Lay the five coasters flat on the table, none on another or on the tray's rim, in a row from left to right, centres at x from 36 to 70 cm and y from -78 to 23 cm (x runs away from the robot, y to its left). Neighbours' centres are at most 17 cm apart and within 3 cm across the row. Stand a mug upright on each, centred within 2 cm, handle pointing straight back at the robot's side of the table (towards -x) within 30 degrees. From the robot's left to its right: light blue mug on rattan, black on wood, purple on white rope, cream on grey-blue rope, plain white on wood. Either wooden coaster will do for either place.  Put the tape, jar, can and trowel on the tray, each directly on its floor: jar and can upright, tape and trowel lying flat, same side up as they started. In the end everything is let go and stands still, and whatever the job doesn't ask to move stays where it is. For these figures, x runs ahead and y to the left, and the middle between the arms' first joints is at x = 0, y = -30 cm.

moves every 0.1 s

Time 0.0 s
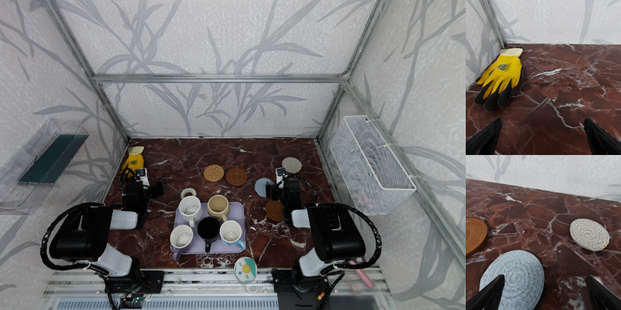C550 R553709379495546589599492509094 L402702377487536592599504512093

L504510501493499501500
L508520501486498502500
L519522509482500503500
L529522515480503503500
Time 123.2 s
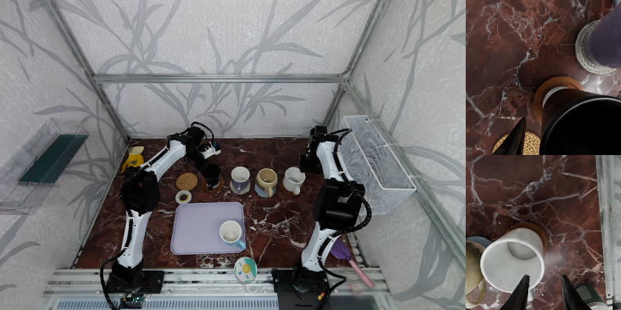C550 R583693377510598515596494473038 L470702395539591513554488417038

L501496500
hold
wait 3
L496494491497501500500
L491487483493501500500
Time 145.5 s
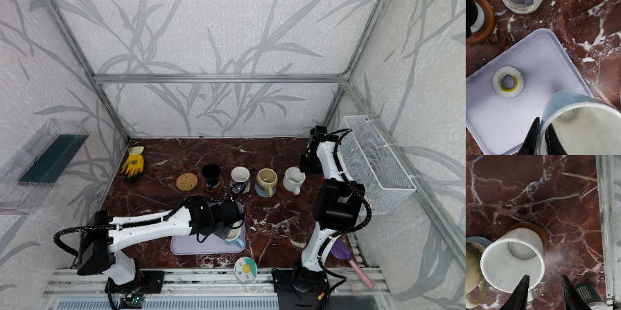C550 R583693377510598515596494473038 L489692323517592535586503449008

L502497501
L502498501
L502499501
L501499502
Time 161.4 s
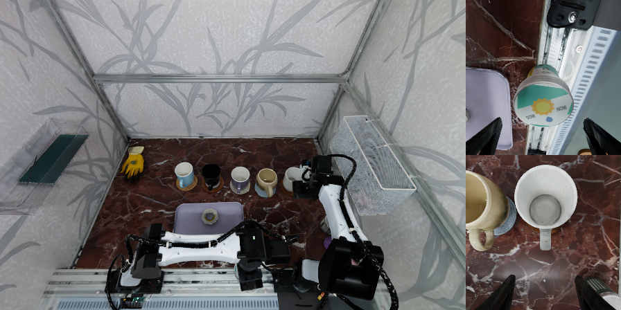C550 R573693354502592539600499497070 L512694286501600497517497402093

L499498501
L499498501
L500498501
L500498501
L500498501
L500498501
L500498501
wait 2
L506505499500500497500
L512511498501500493500
L511523498501500494500
L507532498500499495500
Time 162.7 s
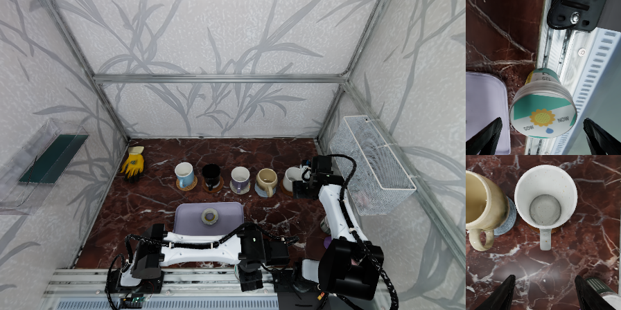C550 R573693354502592539600499497070 L513699286502600497518497402093

L505529497500500496500
L504524497500500496500
L501514498500500497500
L496510497500500500500
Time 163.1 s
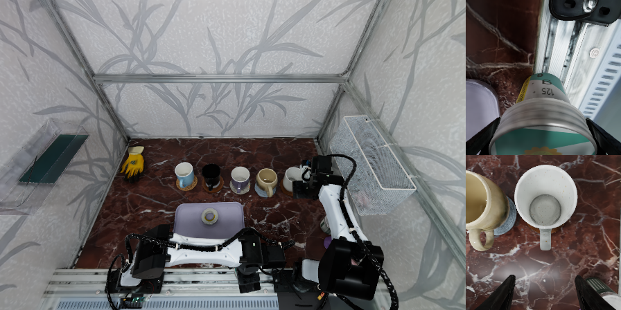C550 R573693354502592539600499497070 L511707286501600497518497402093

L497504498500500500495
L498501498500500499495
L499501498500500499490
L499501498500500499490
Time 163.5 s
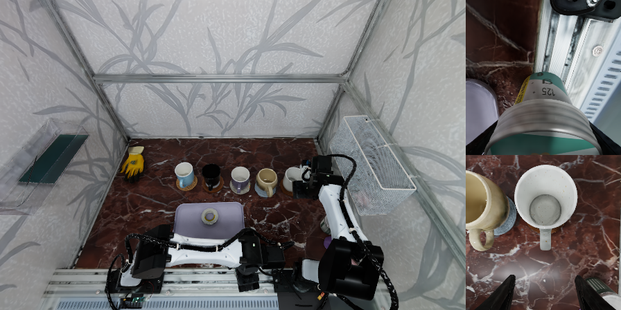C550 R573693354502592539600499497070 L511708286500600497518497402083

L500500498500500499490
L500500498500500499490
L500500498500500499495
L500500498500500499495
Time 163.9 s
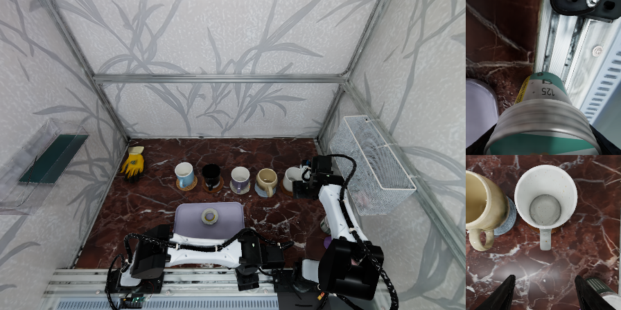C550 R573693354502592539600499497070 L511708286501600497518497402080

L494494498500500502495
L488488497500500505505
L488478498500500505500
L491468499500500504500
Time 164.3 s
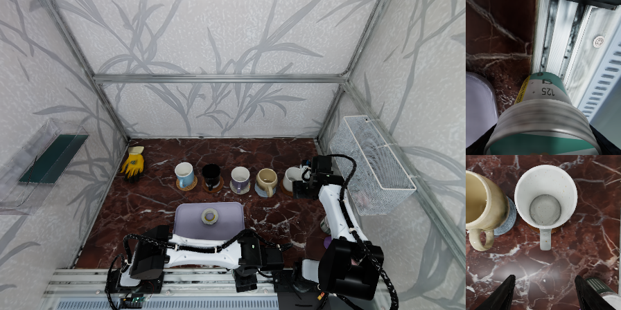C550 R573693354502592539600499497070 L508706285497600497518498402080

L502465502500500498500
L510468502500500495500
L506478502500500496500
L503485502
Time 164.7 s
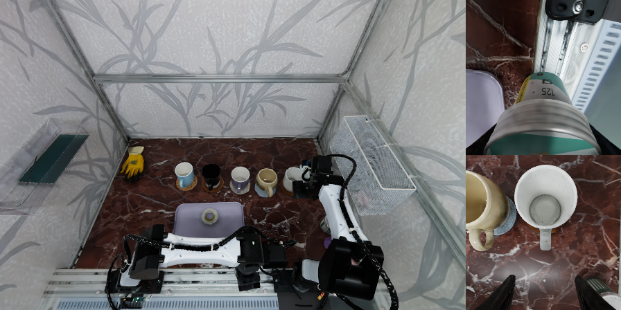C550 R573693354502592539600499497070 L511700285500600498518498402080

L500489501
L500490502
L500490502
L501490501
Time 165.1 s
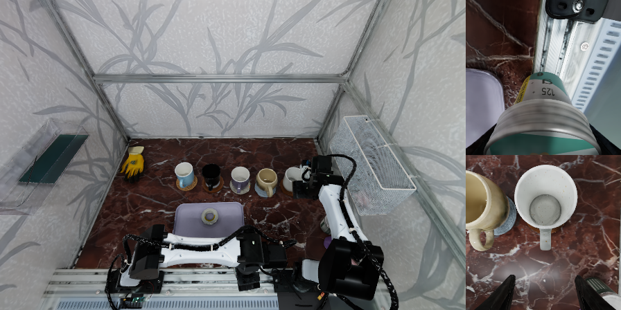C550 R573693354502592539600499497070 L511700285500600498518498402080

L501490502
L501492502
L500495501
L500498500
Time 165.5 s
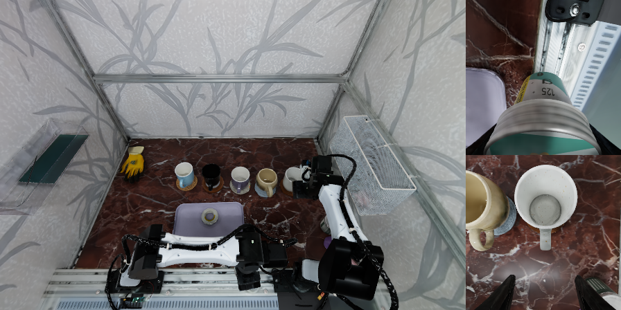C550 R573693354502592539600499497070 L511698285501600498518497402080

hold
hold
L498500506500498498500
L495500511500496497500
L484500520500492497500
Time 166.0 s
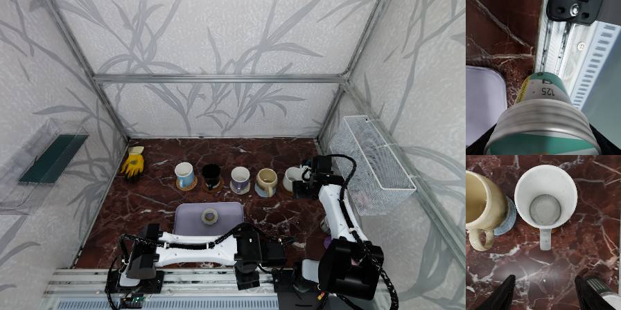C550 R573693354502592539600499497070 L510696286502600497519497402080

L475502529501489498500
L477504527501490499500
L477505528501489500500
L476507528501489500500
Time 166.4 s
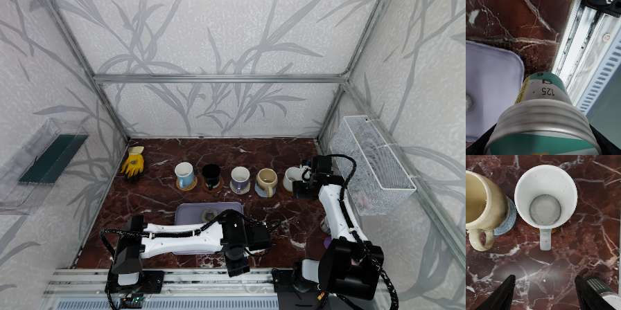C550 R573693354502592539600499497070 L501695294504600497529496404080

L470508531501488501500
L467507532501487501500
L467505532500487501500
L470505529500488500500
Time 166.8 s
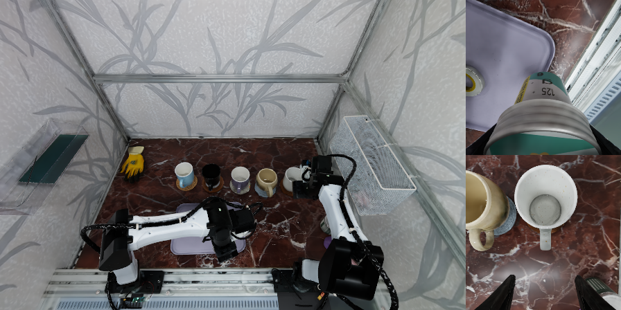C550 R573693354502592539600499497070 L490694305503600498542497409080

L469506529499488500500
L468506528499488500500
L469506527498489499500
L469506528499490499500
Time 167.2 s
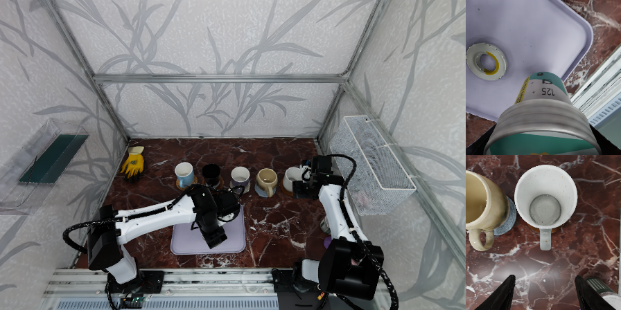C550 R573693354502592539600499497070 L480694315504600497555496417080

L470506528499490499500
L470507529500490499500
L469509530500490500500
L468511530501490501500
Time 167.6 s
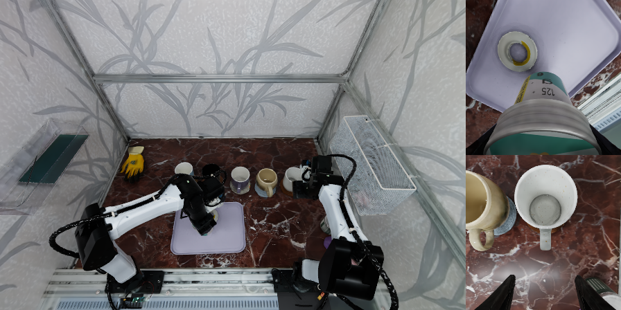C550 R573693354502592539600499497070 L469693325506600498566495425080

L469512531502490502500
L477511523502493502500
L476513524502492502500
L475515524502492502500
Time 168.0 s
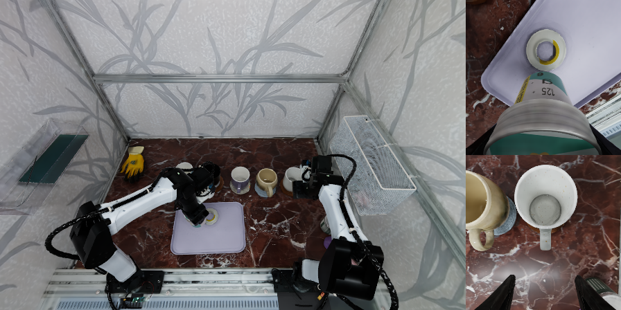C550 R573693354502592539600499497070 L461694333506600500574496433080

L473517525502491502500
L476516522502492502500
L486513515501496502500
L491517509500497502500
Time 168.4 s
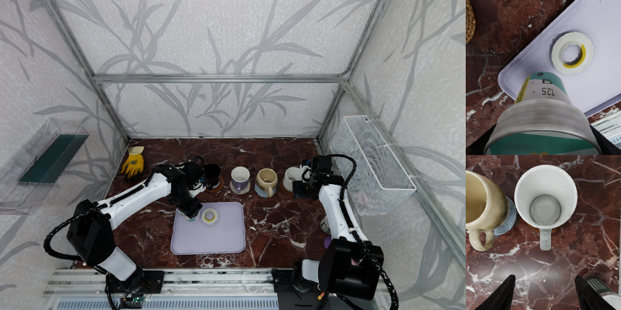C550 R573693354502592539600499497070 L455696338505600502580497439080

L493521505499498502500
L493524503498498503500
L492524502498498503500
L494523503498498502500
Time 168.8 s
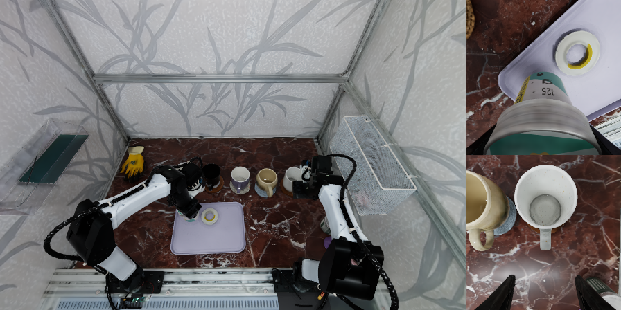C550 R573693354502592539600499497070 L453699339505600502580497441080

L494523503498498502500
L493523503497498503500
L494524503497498503500
L494523502497498503500
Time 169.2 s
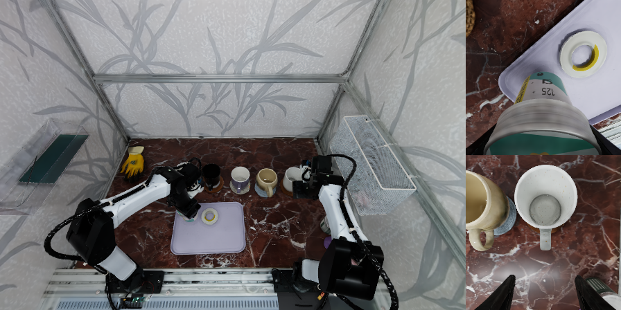C550 R573693354502592539600499497070 L452701339505600502581497442080

L495521501497499503500
L495518500497499503500
L496517501497499503500
L496517500497499503500
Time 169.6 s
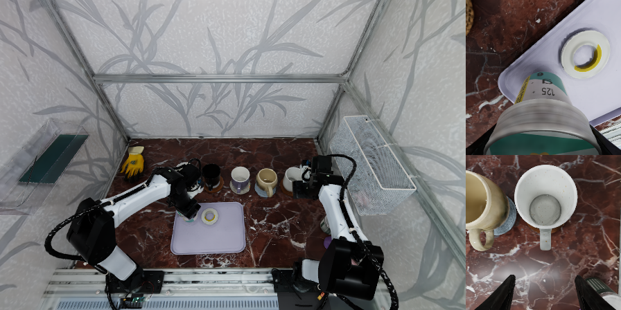C550 R573693354502592539600499497070 L452702340505600501582497442080

L496517500497499503500
L496515500497500503500
L498509500
L499503501
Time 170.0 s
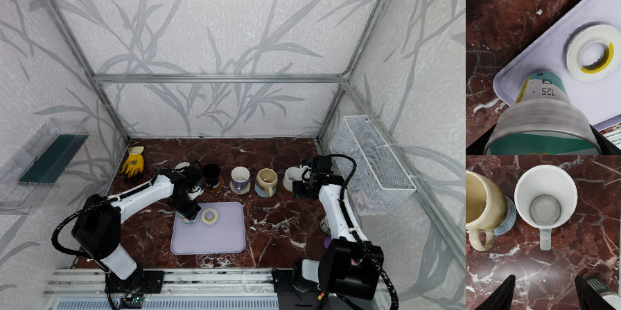C550 R573693354502592539600499497070 L451706339503600498582497443080

hold
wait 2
L501501502501500499500
L502502504502500499500
L503501504
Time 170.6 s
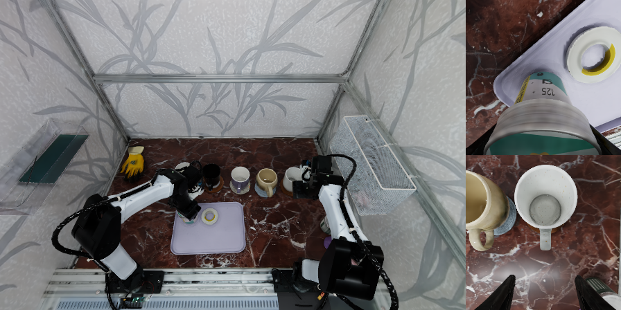C550 R573693354502592539600499497070 L451706340503600499582497443080

L502502503
L502504502
L500505499
L499506497499500501500
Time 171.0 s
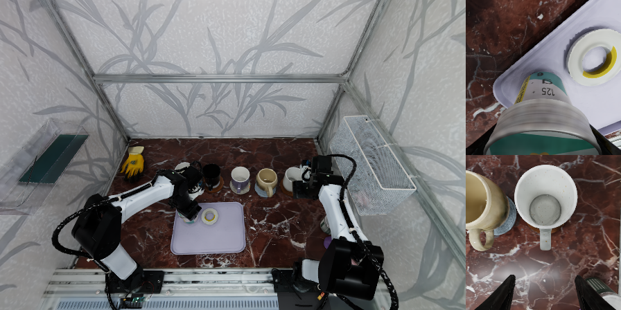C550 R573693354502592539600499497070 L451707340503600500582497443080

L498504497
L500502498499500500514
L500501499499500500514
L500501499499500500510
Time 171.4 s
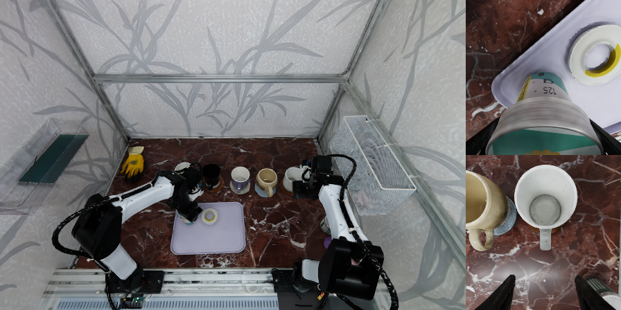C550 R573693354502592539600499497070 L451708340503600500582498443093

hold
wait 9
R501499488500498499500 L496490493497500502500
R501497476500496498500 L491480485494500504500
R503496462501493496500 L493469488495500504500
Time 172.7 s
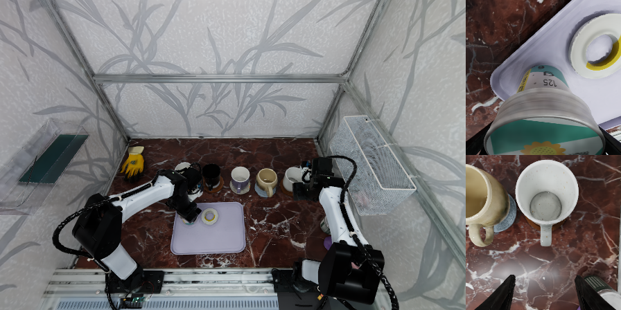C550 R573693350502592539600498499070 L450706338500600496582497443093

R505493454502490495500 L496460494498500502500
R505495456501490495500 L498460498
R505499456499489494500 L492463504504497498491
R505503455497489494500 L485467509508495496491
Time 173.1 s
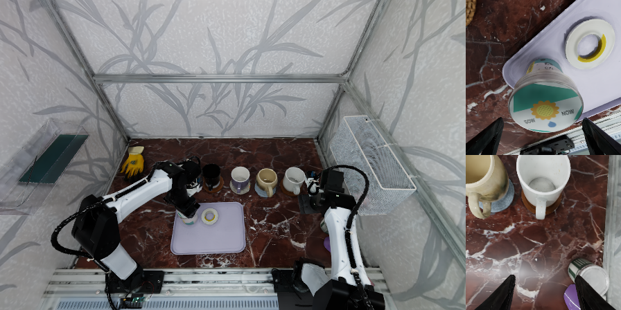C550 R576690339506590543600492504070 L450698339500600495582497443089

R507506452496489494500 L481467515511492493482
R504505462497490496500 L487471514511494494486
R506506463495490494491 L483477515511494494492
R509507463493490492491 L479482516511493493500
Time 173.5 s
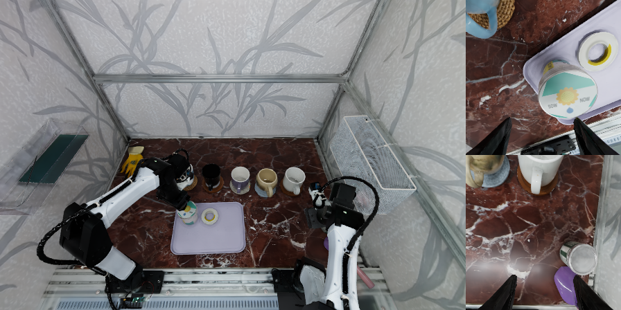C550 R581690326511590542598483510064 L442691343504600503587498451071

R513507458492491489482 L471484519513491492500
R510506464493492490487 L477487515512493493500
R511505466491491489493 L476490514511495494500
R514505467490491488500 L473492516510495494500
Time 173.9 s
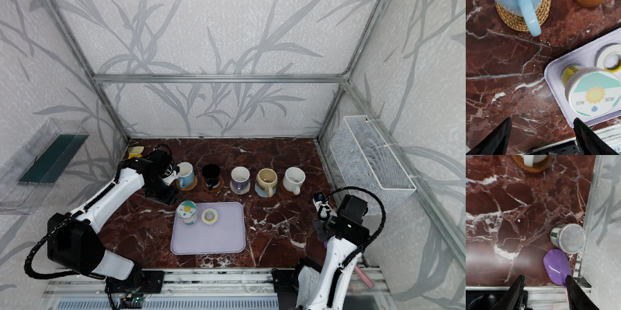C550 R586689315520590538595472515049 L431689347508599511592497461071

R519505464488492487500 L465492518510493495500
R512504473491492490500 L476492514509496496500
R514503476490491490500 L477492512509497497500
R517503479489490490500 L474492511509496498500
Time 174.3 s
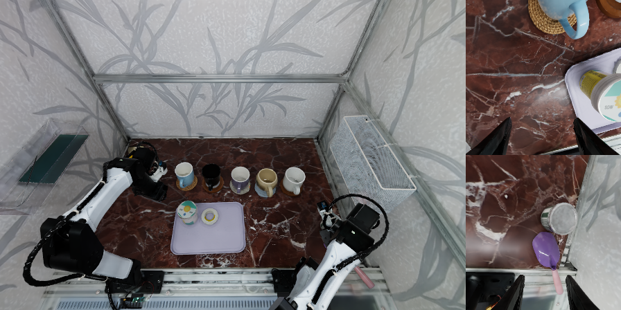C550 R593689307530590532591463521049 L420689351509598516595496469071

R524501476488491488500 L465492512510494499500
R518501482490492491500 L471492511509495499500
R523504483488491493500 L487492508508499499500
R529507482486490494500 L500492506507502499500
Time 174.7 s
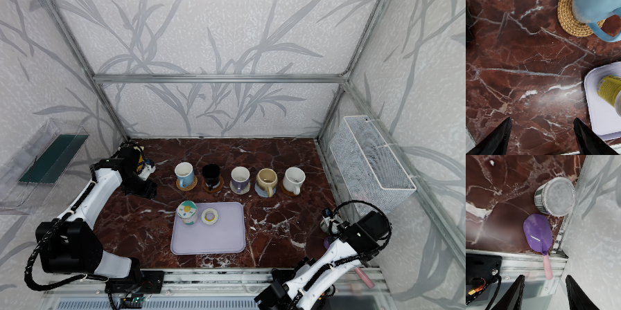C550 R599689300535591522587459529049 L411689353507598519597497476071

R535508480485491494500 L505492505506502499500
R534514481485491496500 L505492504506502499500
R532520482486491498500 L505492504506502499500
R529525482486492499500 L504492504506501499500
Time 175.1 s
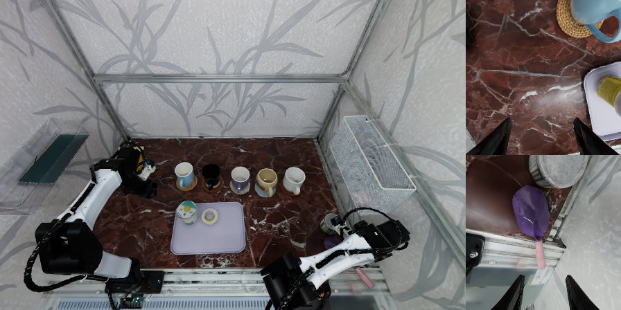C550 R609693294536593512585463537049 L411689353508598520597497475071

R522523485489493500500 L504493504505501499500
R516521489492494500500 L502496503503501499500
R512518491495495499500 L502500502
R509519492496497500500
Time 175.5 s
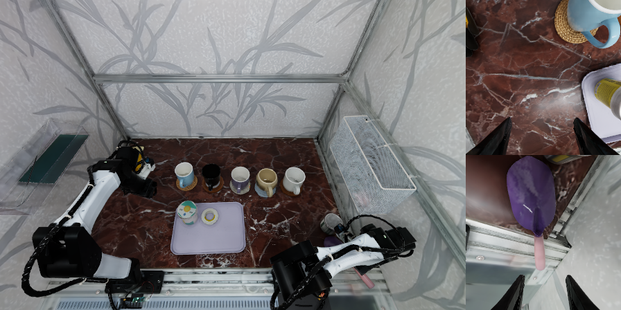C550 R615701289532595504584469544049 L411687354509597525597498475071

R506518492496497501500
R505515494497498501500
R504513495497498501500
R503512496498498502500
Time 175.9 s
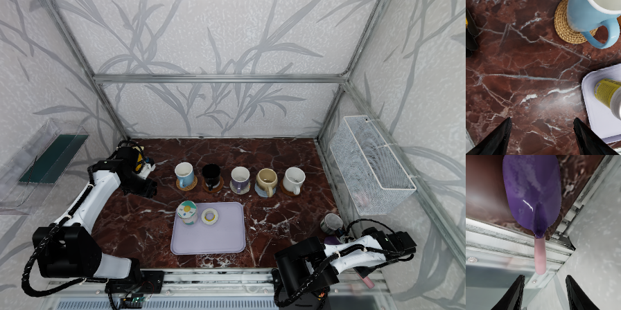C550 R617705287531595502584471546049 L411687354509596525597497474071

R502511495498499502500
R501511495498499502500
R500511495498499502500
R498509496
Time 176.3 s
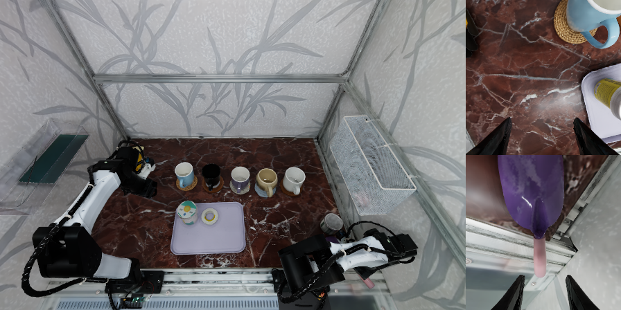C550 R618707286530595501584473547049 L411687354509596525597497474071

R497507497
R497505498
R496505498
R496505498
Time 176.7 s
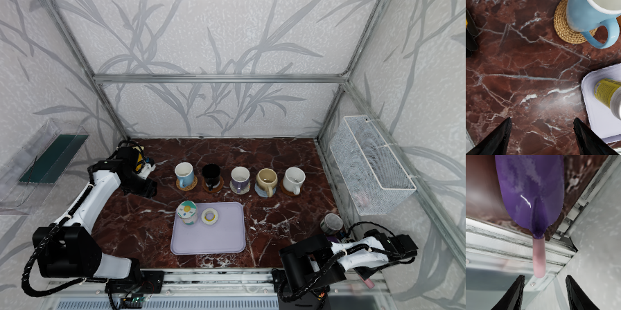C550 R618708286531595501584472547049 L411687354509596525597497474071

R495505498
R496504498
R497502499
R498501499
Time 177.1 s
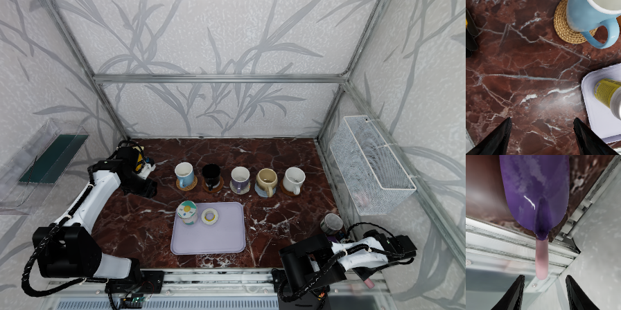C550 R618709286530595500584474548049 L411687354509596525597497474071

R498501499
R498501500
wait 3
R508504504501499497500
R518507508502498494500
R518517509502498494500
R518522508501499494500
